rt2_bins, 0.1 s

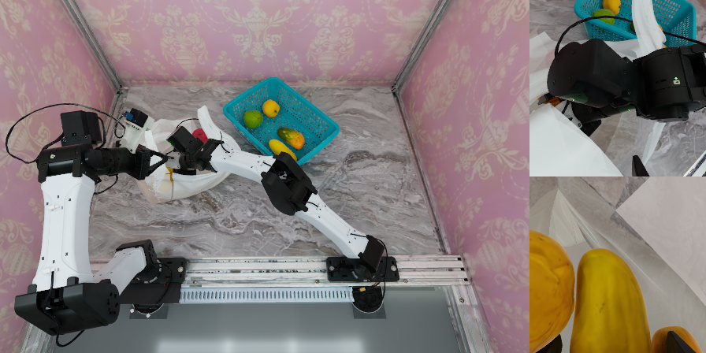R 332 271 41, 26 62 -74, 94 0 33, 73. L 228 239 260, 51 -54 -67, -53 -81 25, 20. Camera -164 -15 872, 48 -1 -88, -1 -100 1

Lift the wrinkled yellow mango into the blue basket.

0 128 128 126 129 127 127 54 128 128 128 128 128 128 226
